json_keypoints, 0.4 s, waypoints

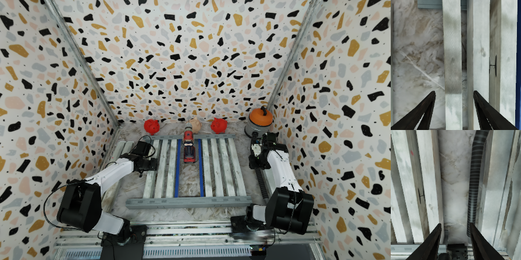R 241 -372 140, 25 -1 -97, -8 -100 -1, 50. L 322 204 86, 40 -7 -91, -7 -100 5, 67. Camera -144 -22 891, 67 -5 -74, -9 -100 -1
{"right": {"points": [211.7, -371.4, 256.1, 243.9, -337.1, 140.2, 238.4, -407.2, 139.3]}, "left": {"points": [273.6, 212.4, 195.0, 319.0, 160.4, 87.7, 325.2, 246.7, 83.5]}}

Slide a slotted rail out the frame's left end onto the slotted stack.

{"right": {"points": [205.4, -216.5, 246.9, 246.7, -181.4, 134.2, 236.7, -251.0, 130.8]}, "left": {"points": [273.7, 212.4, 195.1, 319.0, 159.9, 87.7, 325.2, 247.1, 83.4]}}
